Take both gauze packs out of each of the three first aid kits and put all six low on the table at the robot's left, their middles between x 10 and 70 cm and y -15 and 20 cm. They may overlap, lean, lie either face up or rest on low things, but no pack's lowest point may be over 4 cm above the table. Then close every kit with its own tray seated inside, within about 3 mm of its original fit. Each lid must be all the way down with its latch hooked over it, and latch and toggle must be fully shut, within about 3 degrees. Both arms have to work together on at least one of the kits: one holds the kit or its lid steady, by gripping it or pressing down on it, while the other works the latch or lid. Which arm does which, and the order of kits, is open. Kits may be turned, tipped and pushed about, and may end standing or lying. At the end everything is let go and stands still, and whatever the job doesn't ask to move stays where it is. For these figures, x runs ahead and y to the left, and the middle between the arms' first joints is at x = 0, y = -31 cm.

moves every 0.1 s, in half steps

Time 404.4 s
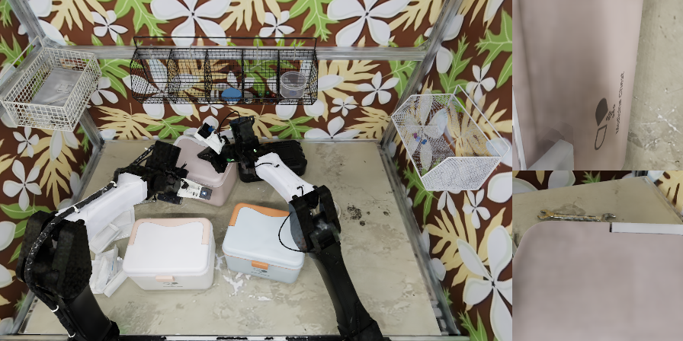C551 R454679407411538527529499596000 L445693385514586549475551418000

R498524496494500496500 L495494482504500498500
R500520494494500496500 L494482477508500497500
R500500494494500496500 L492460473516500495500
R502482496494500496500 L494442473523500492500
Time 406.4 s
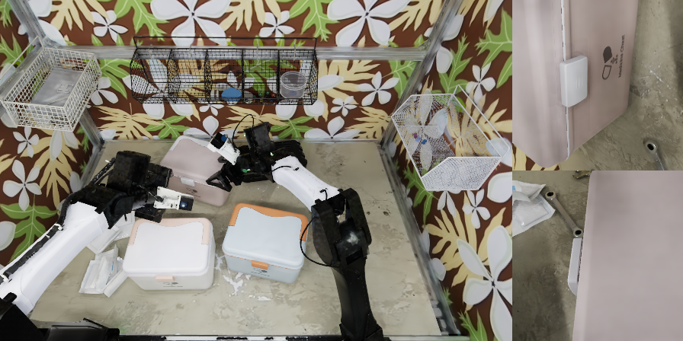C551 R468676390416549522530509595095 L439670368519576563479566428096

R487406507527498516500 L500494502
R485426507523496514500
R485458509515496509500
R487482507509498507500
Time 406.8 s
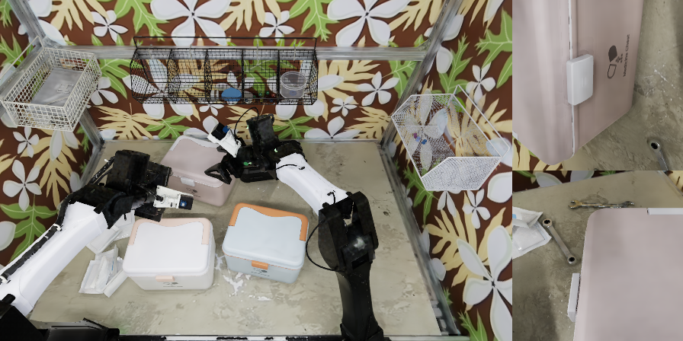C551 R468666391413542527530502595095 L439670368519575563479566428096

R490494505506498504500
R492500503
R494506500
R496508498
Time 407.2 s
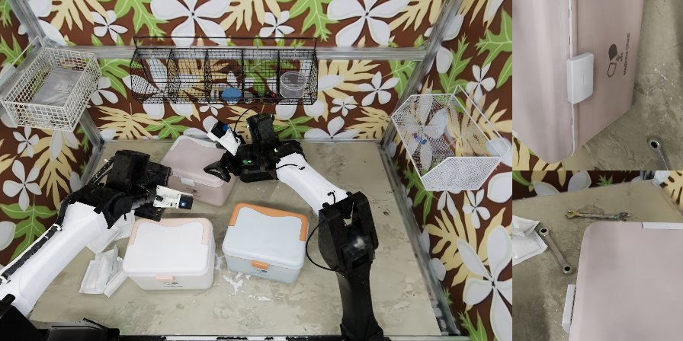C551 R467664392412539528530499595095 L439670369519575563479566428096

R496510498
R498510498
R498510498
R498510500
R498510500
R498510500
R500510502
R500510502
R500508502
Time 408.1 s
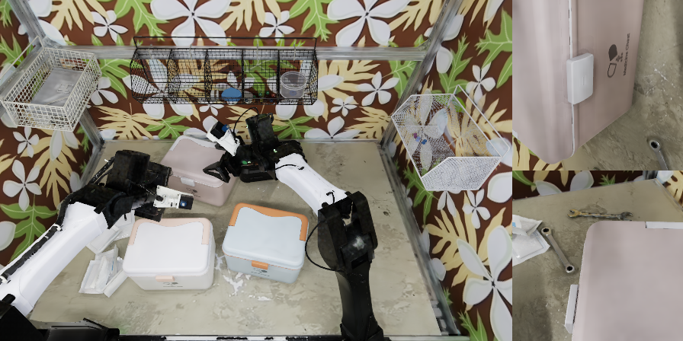C551 R467665392412540527530500596095 L439670368519575563479566428096

R500504500
hold
hold
hold
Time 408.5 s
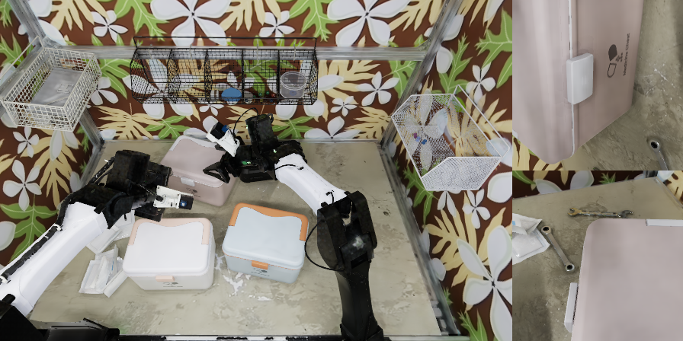C551 R467665392412540527530500596095 L439670368519575563479566428096

hold
hold
hold
hold
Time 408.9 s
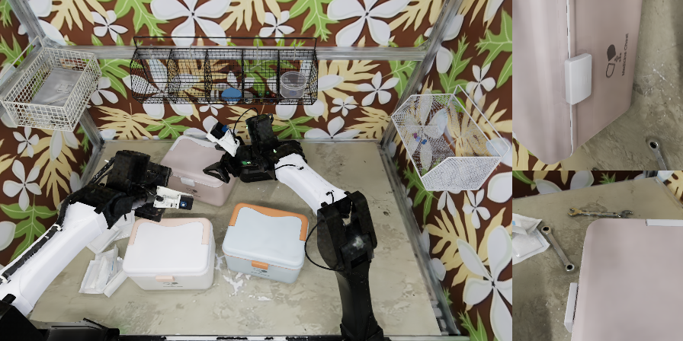C551 R467665392412540527530500596095 L439670368519575563479566428096

hold
hold
hold
hold
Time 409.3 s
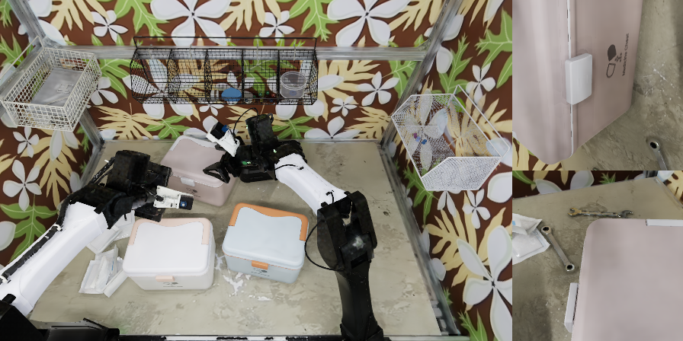C551 R466665392412540527530500596095 L439670368519575563479566428096

done
